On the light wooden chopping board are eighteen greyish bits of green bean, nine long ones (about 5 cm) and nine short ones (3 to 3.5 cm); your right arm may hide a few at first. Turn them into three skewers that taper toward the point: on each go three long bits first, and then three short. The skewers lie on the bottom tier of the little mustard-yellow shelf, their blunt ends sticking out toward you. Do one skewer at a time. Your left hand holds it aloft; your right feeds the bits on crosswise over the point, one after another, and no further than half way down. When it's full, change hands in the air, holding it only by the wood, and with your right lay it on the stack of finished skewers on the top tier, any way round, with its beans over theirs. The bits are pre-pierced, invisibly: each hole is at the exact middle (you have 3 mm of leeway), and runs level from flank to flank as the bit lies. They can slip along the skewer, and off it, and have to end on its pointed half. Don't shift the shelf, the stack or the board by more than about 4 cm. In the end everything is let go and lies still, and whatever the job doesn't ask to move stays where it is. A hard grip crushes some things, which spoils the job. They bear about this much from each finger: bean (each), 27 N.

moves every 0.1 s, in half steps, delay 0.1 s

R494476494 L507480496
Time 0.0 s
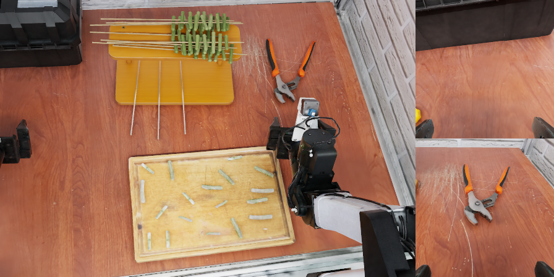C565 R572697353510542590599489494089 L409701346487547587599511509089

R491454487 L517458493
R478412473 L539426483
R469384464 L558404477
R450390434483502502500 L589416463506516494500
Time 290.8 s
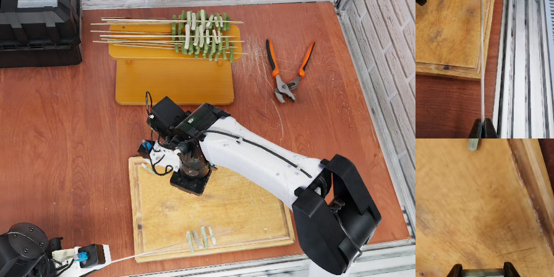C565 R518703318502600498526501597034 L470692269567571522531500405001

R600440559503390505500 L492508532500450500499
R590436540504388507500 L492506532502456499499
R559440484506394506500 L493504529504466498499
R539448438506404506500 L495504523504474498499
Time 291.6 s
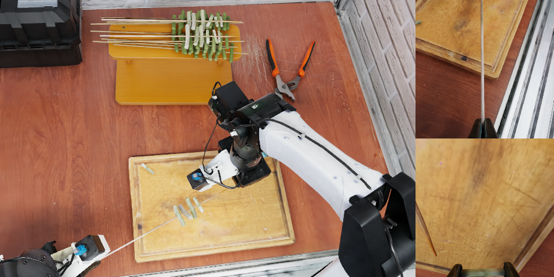C565 R537698316503600497452504587034 L469692272560571536552499415001

R477470483506488506500 L502504508
R478470485506494506500 L503500505
R484470488506496506500 L502500504
R489470492506500506500
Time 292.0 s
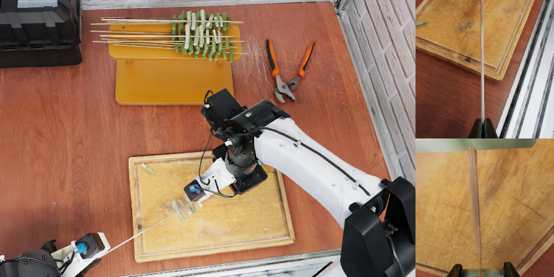C565 R534698314503600497446504584034 L469692273560570538554500416001

R493470495506500506500
R495470496506502506500
R495470496506500506500
R496470497506502506500
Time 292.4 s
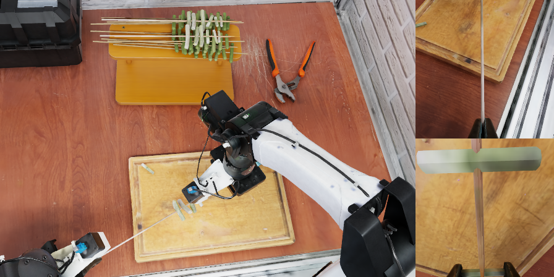C565 R534698314503600497446504584034 L469693273560570538554500416001

R496470497506500506500
R496474497505500504500
R498480496
R498490496
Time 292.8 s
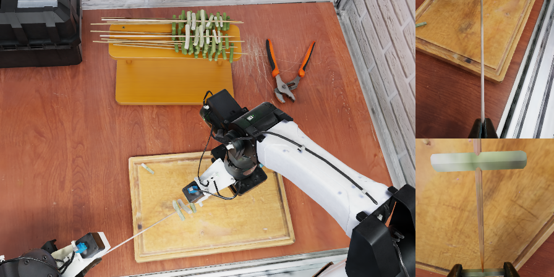C565 R533695313501600500446501584034 L469693273560570538554500416001

R497494499
R496496502
R497496504
hold
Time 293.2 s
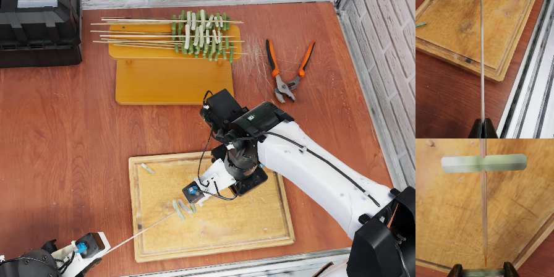C565 R533694313501600500446501584034 L469693273560570538554500416001

hold
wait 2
R497498499
R496494500
R496496500
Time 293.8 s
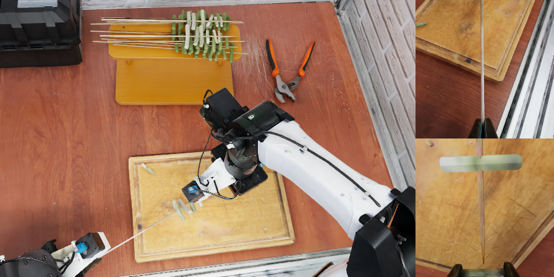C565 R533694314501600500446500584034 L469693273560570538553500415001

R497498499
R498502496
R498502496
R499502498
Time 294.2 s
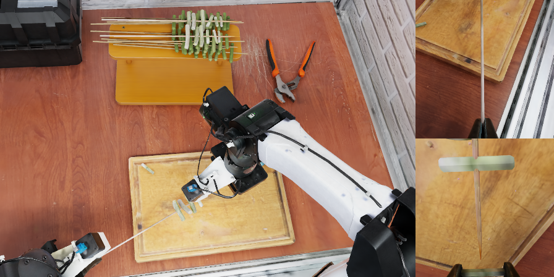C565 R533693314501600500446500584034 L469693273560570538553500415001

hold
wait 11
R493500495
R488500491
R484500488
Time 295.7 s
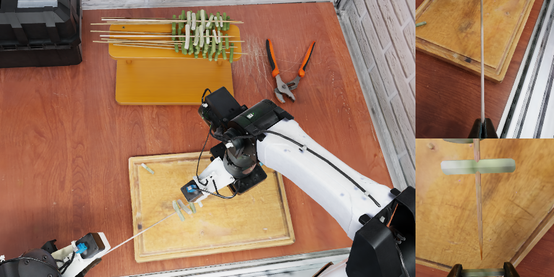C565 R532693313501600500446501584034 L469693273560570538553500415001

R484500488
R486502487
R486502487
R481500485
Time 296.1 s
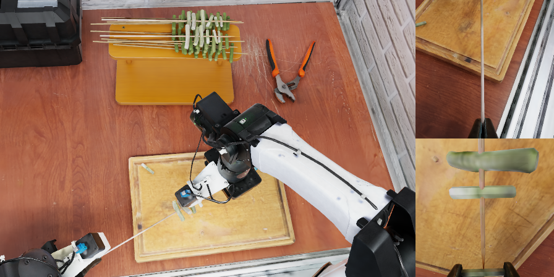C565 R530693311501600500446501584034 L469693273560571538553500415001

R472500481497502504500
R455500472496500509500
R438496465493500513500 L503496501
R430494463494498515500 L504496503
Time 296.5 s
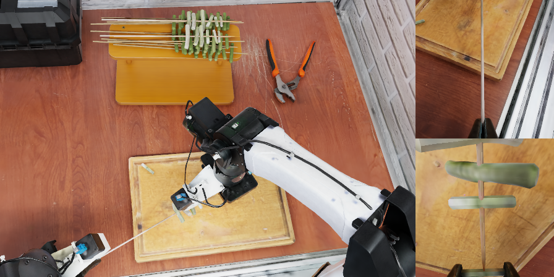C565 R526694308503600500446502584034 L469693272560571537553500415001

R440496469496502514500 L504496503
R463500482498504508500 L504496503
R475500491498506505500 L504496503
R483500498498504505500 L502496504
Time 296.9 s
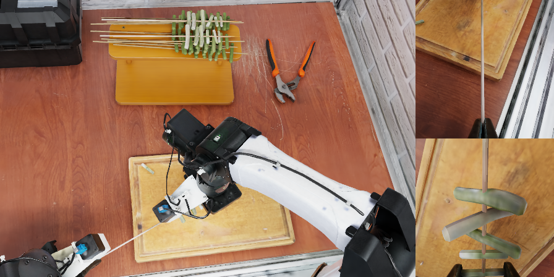C565 R519693304499600498445502584034 L469693273560571537553500415001

R487500500 L502496504
R491500500 L502496504
R492500502 L502496504
R492500502 L501496502
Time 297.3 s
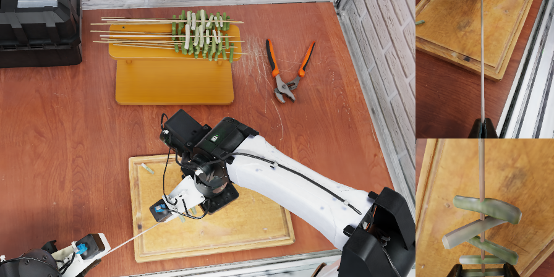C565 R519693303498600497446502584034 L469693273560571537553500415001

R492500502
R495500503
R495500503
R495500503
R496500502
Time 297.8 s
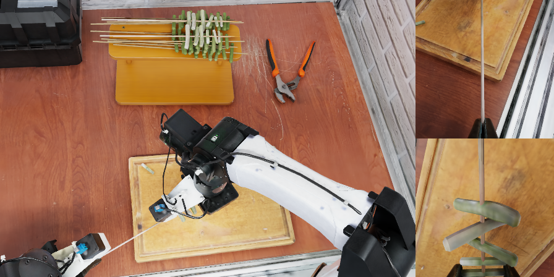C565 R518693303498600497446501584034 L469693273560571537553500415001

hold
hold
hold
hold
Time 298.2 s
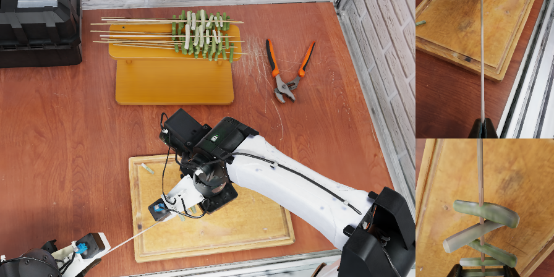C565 R518693304497600497446501584034 L469693273560571538553500415001

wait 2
R502502499502500499518
R502500499502500499518
R503502501502500499512
R504502500
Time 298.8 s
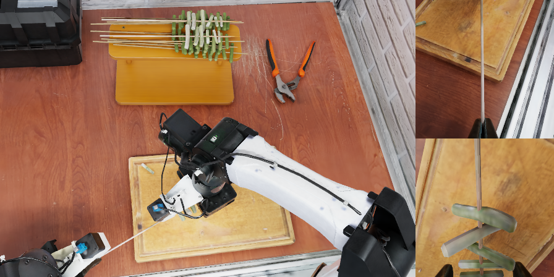C565 R517693304496600497446500584052 L469693273560571538553500415001

R504502500
R506500499
R511490503
R515480508
R521456514
R525434516
R490428535504480498500
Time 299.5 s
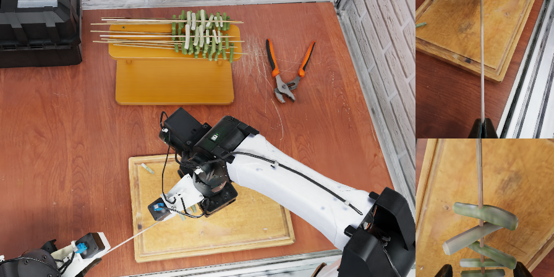C565 R518690305496600497447500585052 L469692273560570538553500415001

R458436544503458494500
R423468555503442489500
R409504559500434484500
R420560546499448485500
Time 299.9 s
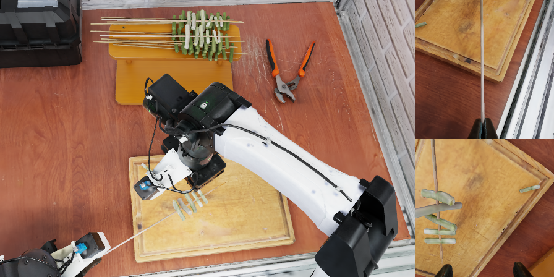C565 R505682316495600501431496573052 L469692273560570538553500415001

R433594541498466488500
R452606533499482489500
R447600540503490496500
R450572538505492502500
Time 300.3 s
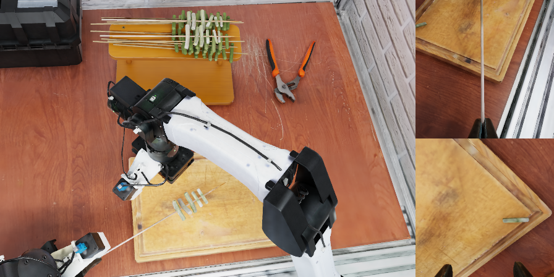C565 R496698320502600496423504564052 L469692273560570538553500415001

R455552534507494505500
R467528527506494503500
R477518520506496503500
R484510513504496500500
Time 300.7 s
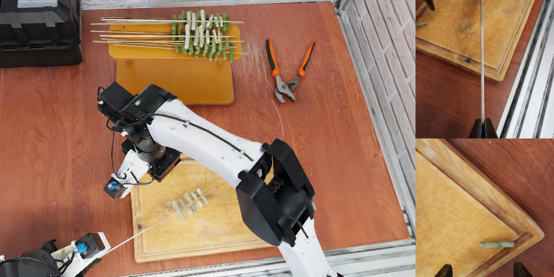C565 R491705324500600498423501563052 L469692273560570538553500415001

R493508508
R497508506
R498506505
R498506505
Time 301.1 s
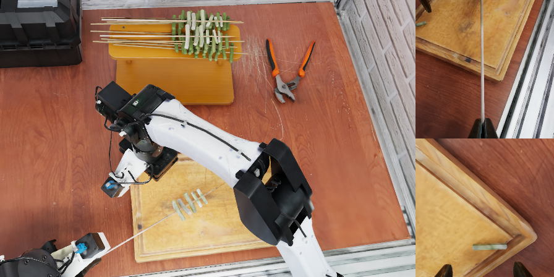C565 R490705324500600499422501563052 L469693273560571538553500415001

R498506505
R498506505
R499504503
hold
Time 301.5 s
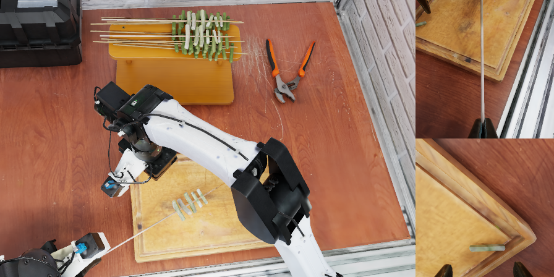C565 R490706325501600499422501562052 L469693273560571538553500415001

hold
hold
R498510501
R497524504
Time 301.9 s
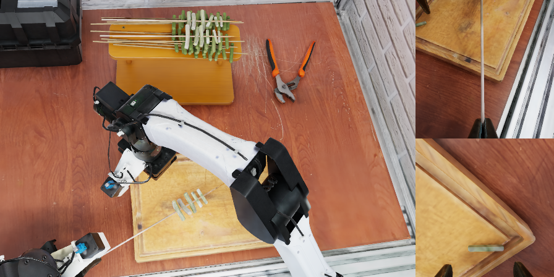C565 R490707325501600500421501562052 L469693273560571538553500415001

R496532505
R496536505
R496530502
R500524500
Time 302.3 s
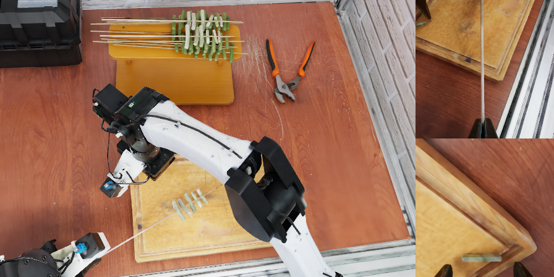C565 R489710326501600500421501562052 L469693273560571538553500415001

R504518498
R505516497
R505514497
R505512497
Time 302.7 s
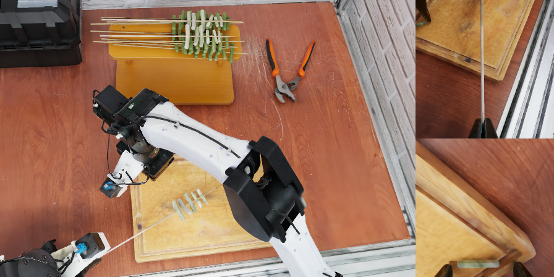C565 R488711326500600500421500562052 L469693273560571538553500415001

R505512497
R505512497
R504508498
R502504499
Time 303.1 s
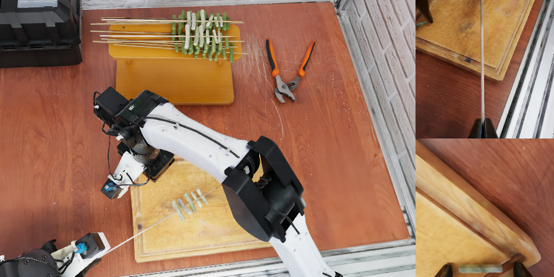C565 R489712325501600500421501562052 L469693273560571538553500415001

hold
hold
R502502499500502500495
R502502499500502500495
R502502499500502500494
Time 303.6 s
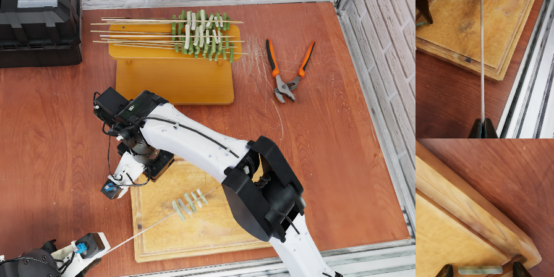C565 R488712326500600500421500562048 L469693273560571538553500415001

R505502497497502499494
R505502497497502499494
R506500494497502499494
R506500494497502499494
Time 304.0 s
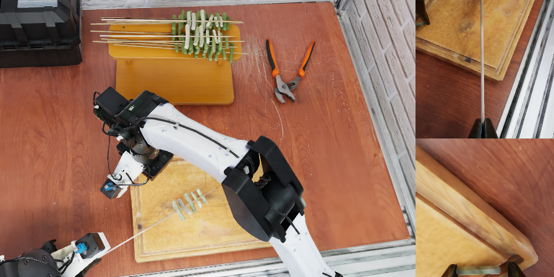C565 R488712326500600500421500562040 L469693273560571538553500415001

R506500494497502499494
R505502497497502499494
R505500497497502499494
R504500495
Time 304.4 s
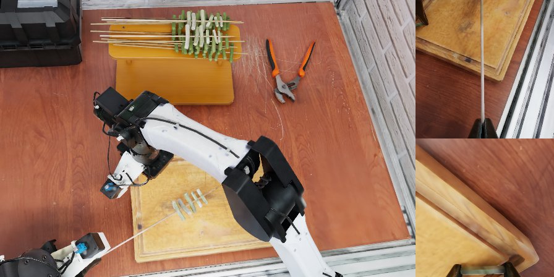C565 R488712326500600500421500562035 L469693273560571538553500415001

R504500495
R504500495
R504480495497500499507
R504460495
R530436500497504499500
R550410505500508500500
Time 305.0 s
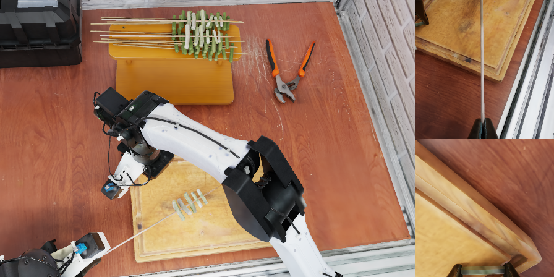C565 R490711325502600499421502562034 L469693273560571538553500415001

R595406516502516504500
R635404527506524506500
R662416530505526504500
R660430534506524506500
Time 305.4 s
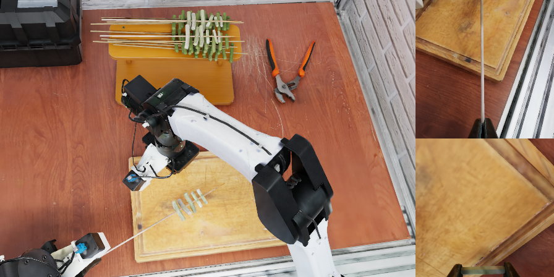C565 R510702327503600497430505571034 L469693273560571538553500415001

R647442515506522506500
R643446495506520506500
R594452456508516507500
R548458426511512508500
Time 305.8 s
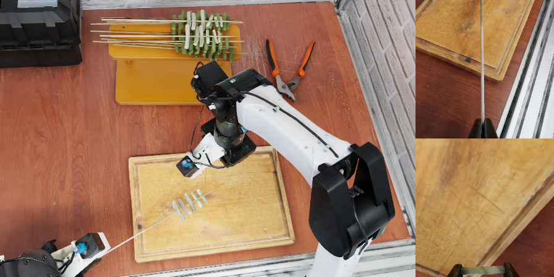C565 R536697326504600494443507582034 L469693273560571538553500415001

R501468427511508508500
R477474444511508508500
R469478476511510508500
R473482492509510509500
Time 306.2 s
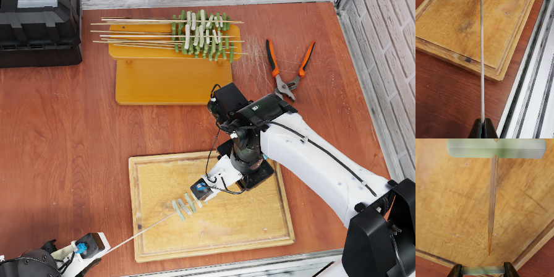C565 R536696313504600496444506583034 L469693273560571538553500415001

R479480503509508509500
R485478506508506507500
R487478505508504507500
R488478507508502507500
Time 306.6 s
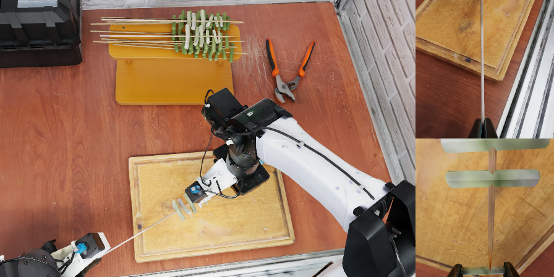C565 R535696313503600496446505584034 L469693273560571538553500415001

R488478507508500507500
R488478507508500507500
R490478507508500507500
R492482507506500506500
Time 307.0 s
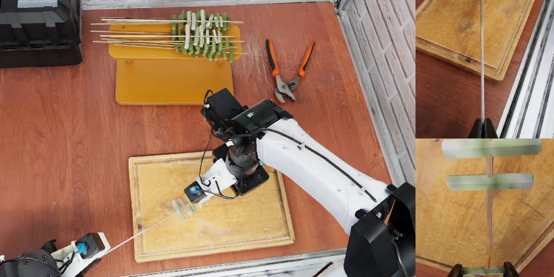C565 R534694313502600498446502584034 L469693273560571538553500415001

R494488506
R494494506
R496496505
R497498504
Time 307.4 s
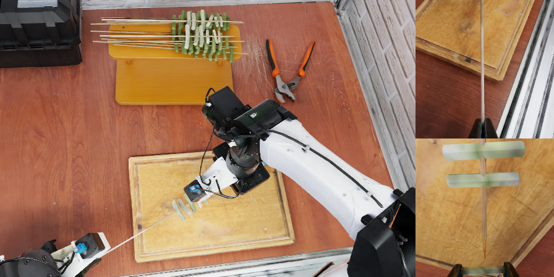C565 R534693314501600500446501584034 L469693273560571538553500415001

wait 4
R496502497
R492502493
R488502491
R484502488
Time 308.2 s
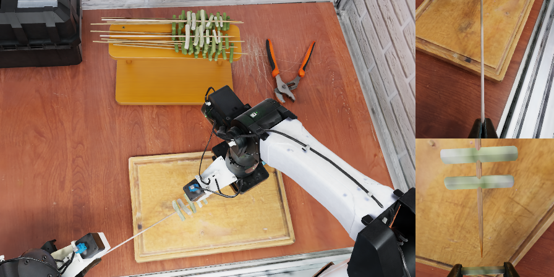C565 R532693313500600500446500584034 L469693273560571538553500415001

R484502488
R484502488
R486502487
R486502487
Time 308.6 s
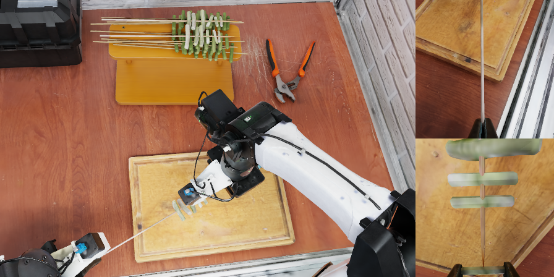C565 R530693312500600500445500584034 L469693273560571538553500415001

R483502486
R481502485
R472504481498502501500
R463504479497502504500
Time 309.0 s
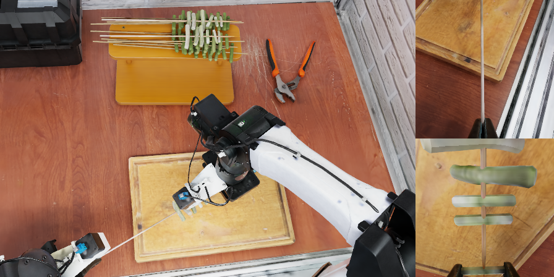C565 R528693310500600500445500584034 L469693273560571537553500415001

R460506476496504505500
R457506476496502505500
R470508482495504503500
R480510488
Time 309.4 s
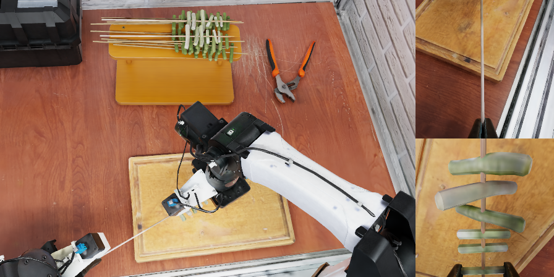C565 R522692306497600499445499583034 L469692273560571537553500415001

R490510494
R494510497
R495510498
R495510498
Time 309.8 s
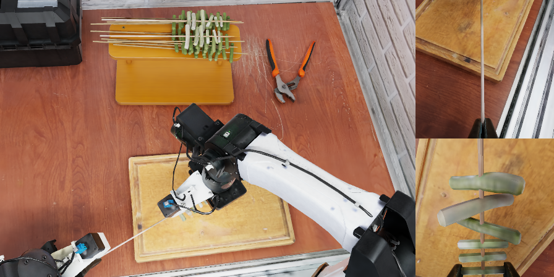C565 R521692306497600499446499584034 L469693273560571537553500415001

R495508498
R497506499
L504498503
L504498503
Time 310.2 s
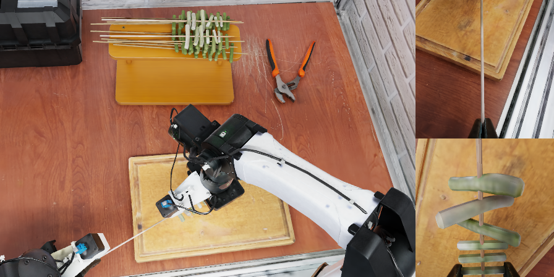C565 R521693306497600498447500585034 L469693273560571537553500415001

L504498503
L504498503
L504498503
L504498500
L504498500
L503498501
hold
R499500498500500500520
R499500498500500500520
R502500499499500498513
R504500498 L494508497
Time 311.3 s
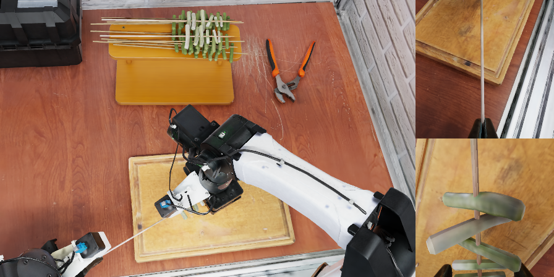C565 R520693306497600498446500584053 L470691273562569538553499415001

R506500499 L494510497
R504498500 L493510495
R511498503 L493510495
R515498508 L494510497
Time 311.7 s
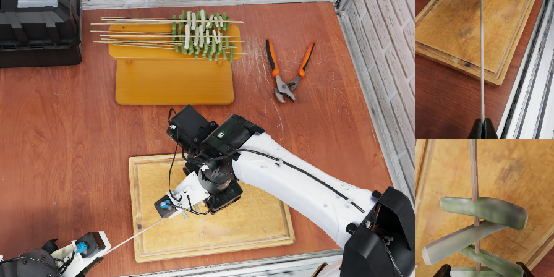C565 R520694306497600498446500584054 L470692273561569538553499415001

R522500511489500517500 L494508497
R526504511478500535500 L495506498
R527506508484492559500 L497504499
R514500501496484577500 L497502499
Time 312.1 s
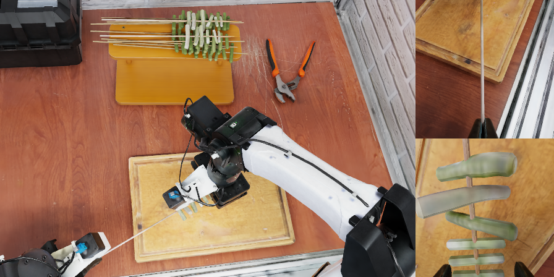C565 R525696308487599489451503587054 L469692273560570538553500415001

R493488499525474591500
R474480507547470599500
R466478514558470594500
R466474521560472586500
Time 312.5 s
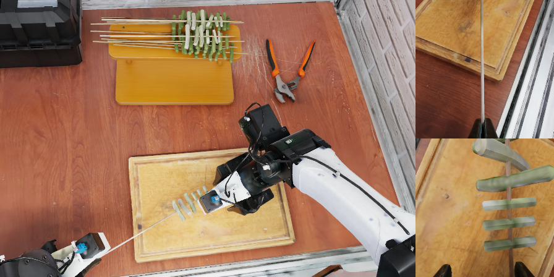C565 R529698305449586496450475583054 L469693273560571537553500415001

R465470528554476571500
R470468525547480557500
R475468521536484542500
R482472517531488531500
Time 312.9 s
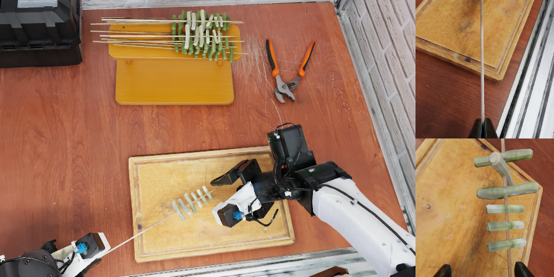C565 R525697307427568505456447572054 L469693273560571537553500415001

R488476511522492520500
R492482507517494514500
R496484505512496509500
R498490501509498509500
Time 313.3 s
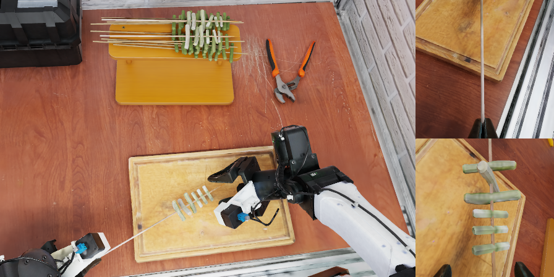C565 R524696308423563507457440568054 L469693273560571538553500415001

R500492500508498507500
R500494500507498505500
R499494503
hold
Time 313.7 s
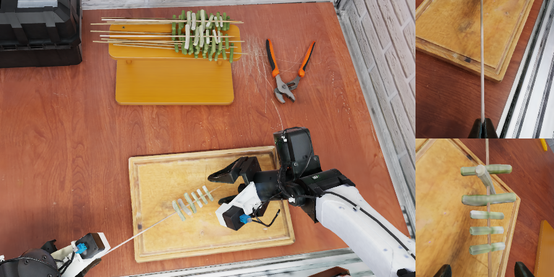C565 R524695309421561509459436565054 L469693273560571538553500415001

hold
hold
hold
R502502499499500498460
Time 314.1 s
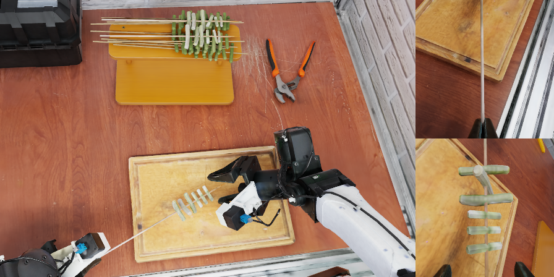C565 R524694309421560509459436565054 L469693273560571538553500415001

R502502499497500499460
R502502499497500499464
R501502497497500499485
hold
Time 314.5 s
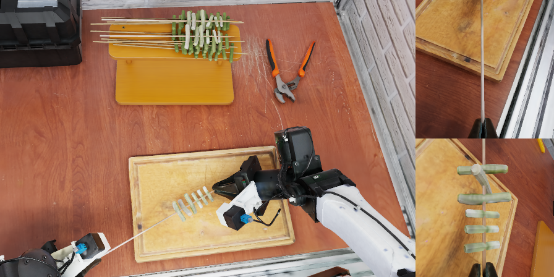C565 R524694309420560509459436565001 L469693273560571537553500415001

hold
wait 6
L501500502500500500527
L501500502500500500527
L501500502500500500519
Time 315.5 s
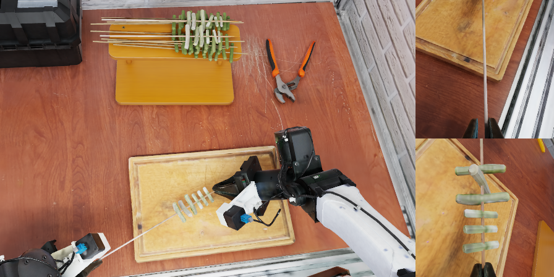C565 R524695308421561508458437566001 L469693273560571537553499415027

R498498505
R499498507
R499498507
R499496507 L489494492
R498496505 L479488486
R505492529503504501500 L463478474
